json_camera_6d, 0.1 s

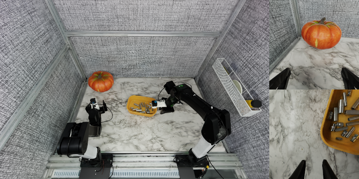R 187 152 814, -37 64 68, -10 -75 65, 30. L -287 102 879, -23 -63 74, 97 -18 15, 92. Camera 872, 0 -63 -78
{"right": {"position": [0.187, 0.152, 0.814], "rotation": [-0.924, -0.171, -0.341, -0.102, -0.752, 0.652], "gripper": 0.030}, "left": {"position": [-0.287, 0.102, 0.879], "rotation": [-0.036, -0.756, -0.654, 0.972, -0.178, 0.153], "gripper": 0.092}}

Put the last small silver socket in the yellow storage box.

{"right": {"position": [0.197, 0.151, 0.796], "rotation": [-0.914, -0.169, -0.368, -0.111, -0.769, 0.629], "gripper": 0.030}, "left": {"position": [-0.287, 0.102, 0.879], "rotation": [-0.035, -0.755, -0.654, 0.972, -0.178, 0.154], "gripper": 0.092}}
